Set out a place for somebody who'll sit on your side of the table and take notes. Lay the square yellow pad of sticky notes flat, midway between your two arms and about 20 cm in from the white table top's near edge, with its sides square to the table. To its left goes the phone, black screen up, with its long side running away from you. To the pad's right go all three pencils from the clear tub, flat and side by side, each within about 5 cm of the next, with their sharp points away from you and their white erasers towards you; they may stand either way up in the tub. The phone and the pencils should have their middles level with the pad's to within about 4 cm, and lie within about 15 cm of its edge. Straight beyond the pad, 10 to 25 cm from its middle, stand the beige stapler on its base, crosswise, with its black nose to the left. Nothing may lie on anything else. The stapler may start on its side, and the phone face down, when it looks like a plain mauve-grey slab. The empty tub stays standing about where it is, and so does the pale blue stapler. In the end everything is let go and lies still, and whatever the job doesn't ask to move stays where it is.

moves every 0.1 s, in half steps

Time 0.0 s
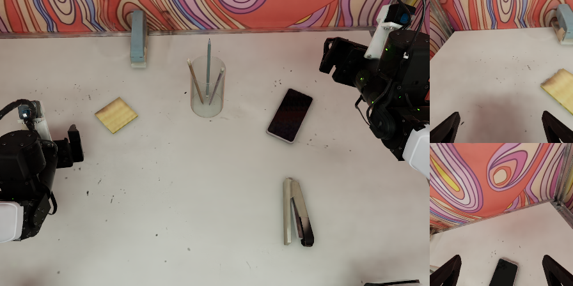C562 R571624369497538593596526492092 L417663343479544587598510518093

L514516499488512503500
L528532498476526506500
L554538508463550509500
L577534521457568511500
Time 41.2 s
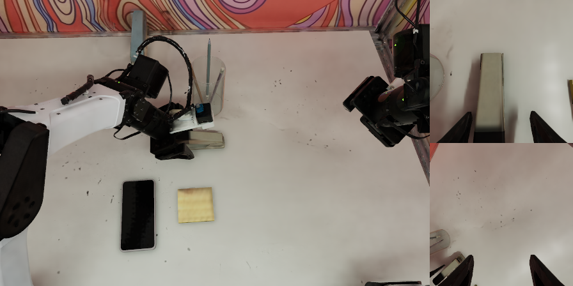C562 R577638339499591542572530438064 L494674343558582505507501400065

hold
hold
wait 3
L502492500
L502484502502500498500
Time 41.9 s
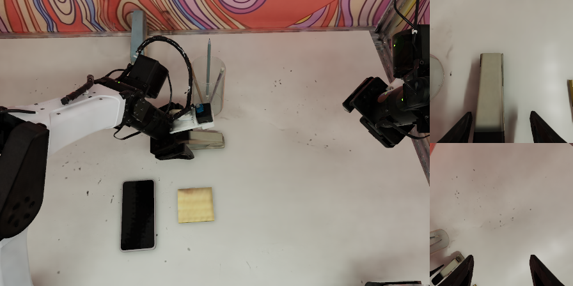C562 R577638339499591541572529438064 L494674343558582505507501400065

L504466504508500497500
L505448508512500495500
L508412523525494490500
L511380537535488484500
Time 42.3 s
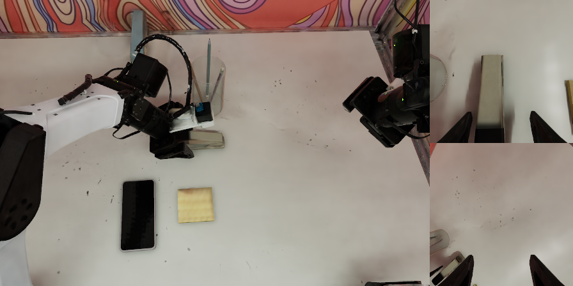C562 R577638339499591542572529437064 L495671343559581507508503400065

L516340555548472477491
L521320570556458472491
L521304572559442458488
L521290572560432446493
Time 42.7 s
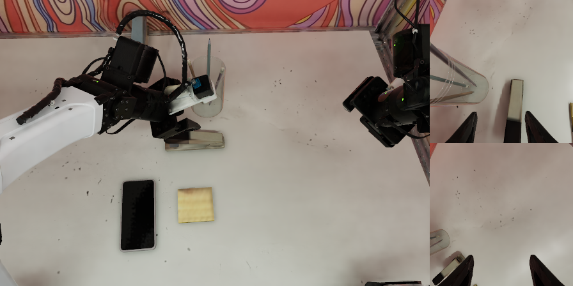C562 R577638339499591542572530438064 L497649349565568534525523406052

L517300565557434436489
L516308563555436428492
L514350559547446429489
L512382555539454433492
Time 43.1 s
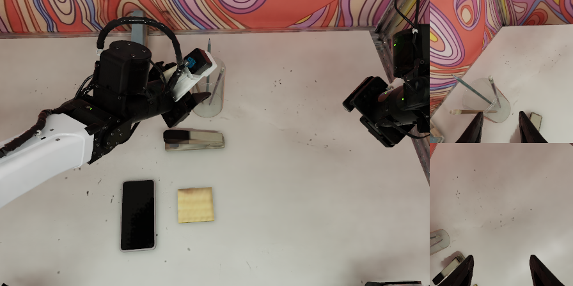C562 R577638339499591542572530438064 L500632354567541562554529421038

L510424551530464446494
L509456547523472457500
L506498534510480475500
L502520522499486486500
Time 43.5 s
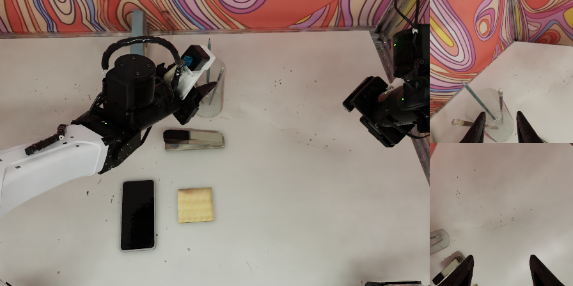C562 R577638339499591542572530438064 L503634358566530569565523428034

L499500514501490490500
L499478510507490490500
L497468510509490491500
L497466510511492491500
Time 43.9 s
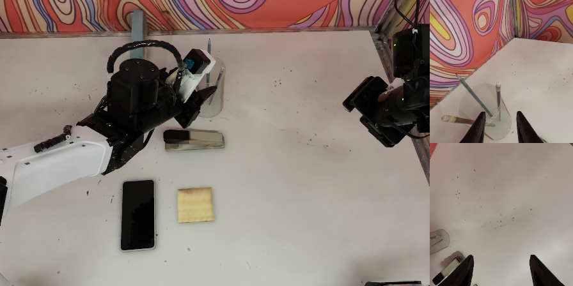C562 R577638339499591542572530438064 L503637359566531569566521428034

L497468510511492491500
L497468510511492491500
L497470510509492493500
L498476506506494494500
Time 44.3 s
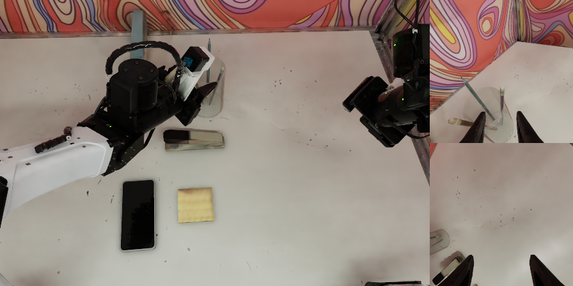C562 R577638339499591542572530438064 L503635360564527571568521430034

L498484504504496496500
L500488502
L500492500
L500494498
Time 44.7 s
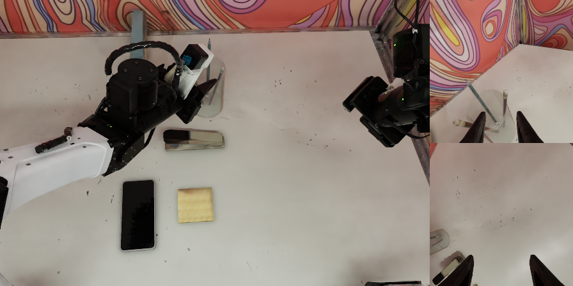C562 R577638339499591542572530438064 L502634360564526573570522432034

L500496498
L500496498
L500496498
L500496498
L500496498
L500496498
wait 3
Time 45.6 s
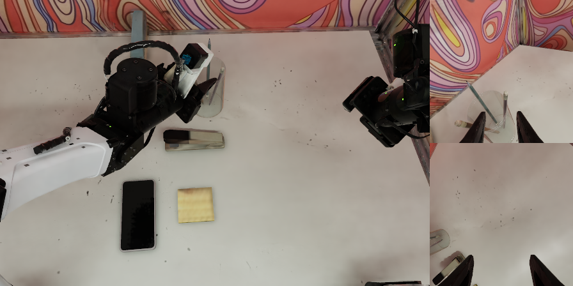C562 R577638339499591542572530438064 L502633360564525573570522432034

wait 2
L508494507502502498500
L515484513506502496500
L525494522506502496500
L532502532506502496500
L537524541
L537544545
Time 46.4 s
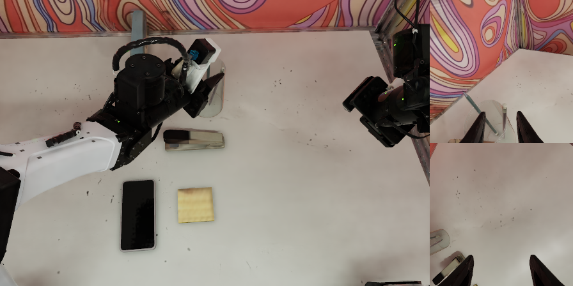C562 R577638339499591542572530438064 L507633363565523573569522431034

L533544540498500500500
L529534538
L520518529
L516514523
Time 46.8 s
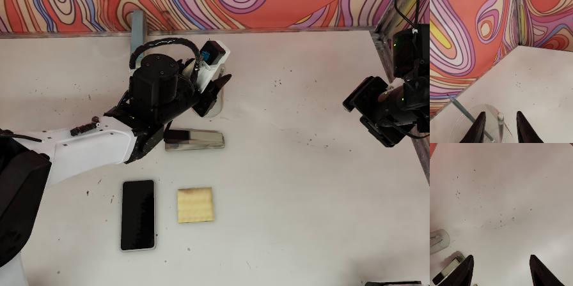C562 R577638339499591542572530438064 L510638367565524572568522430034

L507524517498500500500
L503536512496500502500
L501532510
L501528512
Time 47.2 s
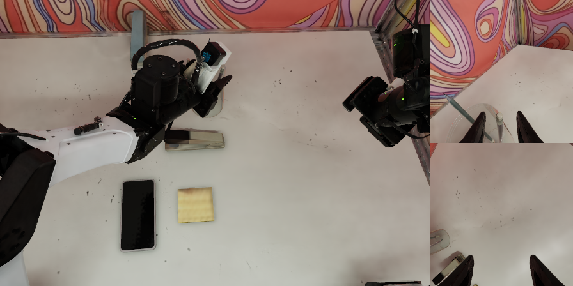C562 R577638339499591542572530438064 L511639367565525572568522430034

L501526510
L501526512
L499524512
L501524510
L499518510
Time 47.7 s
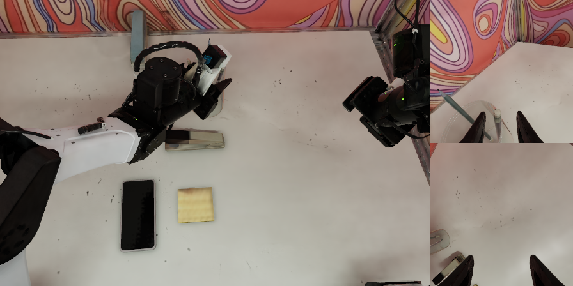C562 R577638339499591542572530438064 L511642367565527571568521430034

L501504508
L500492506
L502488504
L500492502
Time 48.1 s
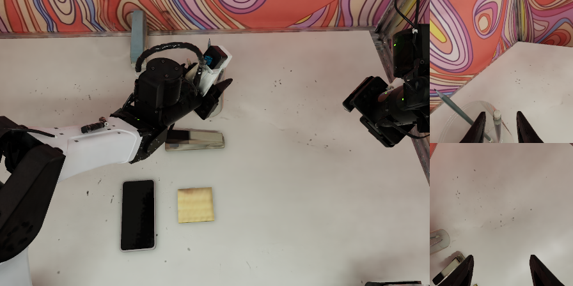C562 R577638339499591542572530438064 L511642368565526571568521430034

hold
hold
hold
hold
L500500500500500502466
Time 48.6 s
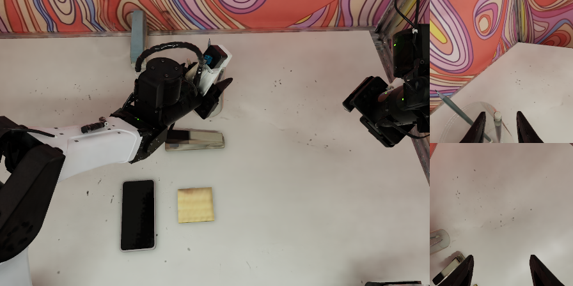C562 R577638339499591542572530438064 L511642368565526571568521430024

L500500500500500502466
L500500500500500502487
L500504498
L500504498
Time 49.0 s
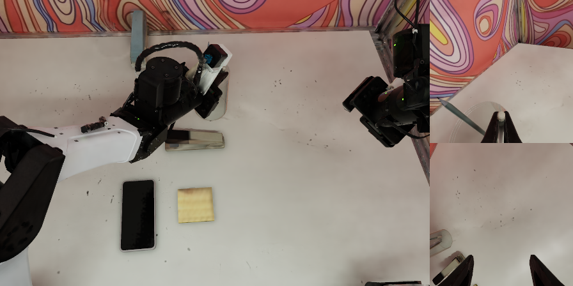C562 R577638339499591542572530438064 L511642368565525571568522430005

L498504498
L496486498502500500496
L496466496504500496496
L495440492511500493496
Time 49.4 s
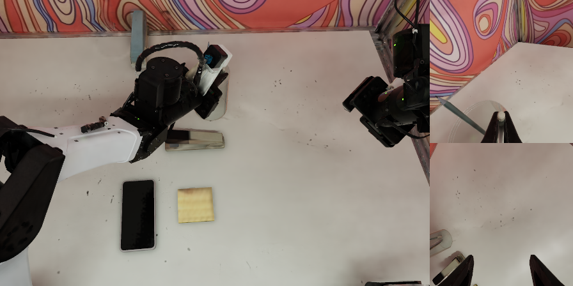C562 R577638339499591542572530438064 L511642368565526571568521430005

L493416487515500491496
L489380481521500487496
L488360477525500486496
L482356473525500484496
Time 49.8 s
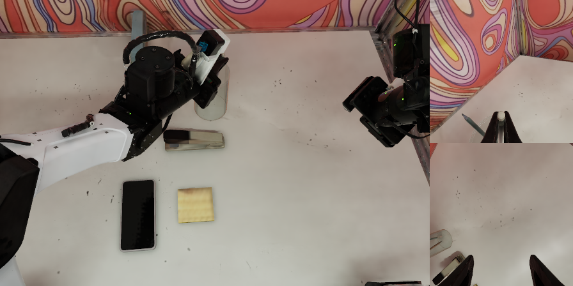C562 R577638339499591542572530438064 L510629367566517573569523432005

L480362469525500486496
L487386461520502495496
L491408453516502503496
L510434439511506517496
